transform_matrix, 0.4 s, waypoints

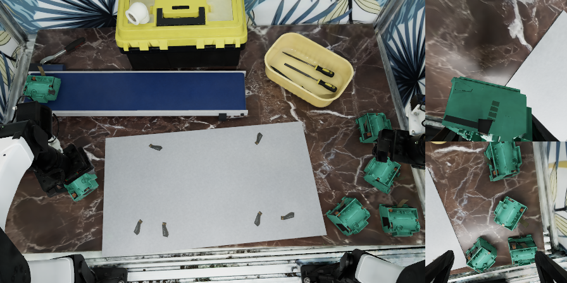R 251 -408 178, 23 -5 -97, -21 -98 0, 93. L 234 325 89, 0 -13 -99, 57 -82 10, 70. Camera -4 6 871, 39 -1 -92, -2 -100 0
right matrix: 0.952 -0.207 0.226 0.251 -0.200 -0.978 -0.051 -0.408 0.231 0.003 -0.973 0.178; gripper: 0.093
left matrix: 0.823 0.567 0.000 0.234 0.563 -0.817 -0.126 0.325 -0.071 0.104 -0.992 0.089; gripper: 0.070

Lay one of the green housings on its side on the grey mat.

right matrix: 0.952 -0.198 0.235 0.251 -0.192 -0.980 -0.048 -0.408 0.239 0.000 -0.971 0.178
left matrix: 0.930 0.253 0.266 0.249 0.313 -0.926 -0.213 0.307 0.193 0.281 -0.940 0.088; gripper: 0.057
